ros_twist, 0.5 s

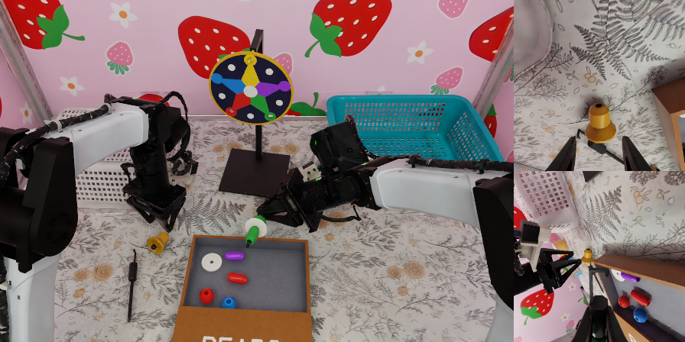R 341 -13 120, 14 79 -60, -36 -52 -77, 14. L 359 196 65, -12 4 -99, -50 -87 3, 43. Camera -119 0 714, 69 1 -73, 1 -100 0

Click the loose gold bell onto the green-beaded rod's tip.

right_twist: {linear: {x: 0.000, y: 0.000, z: 0.000}, angular: {x: 0.00, y: 0.00, z: 0.00}}
right_gripper: {position: 0.000}
left_twist: {linear: {x: -0.001, y: 0.001, z: -0.001}, angular: {x: 0.00, y: 0.00, z: 0.01}}
left_gripper: {position: 0.044}
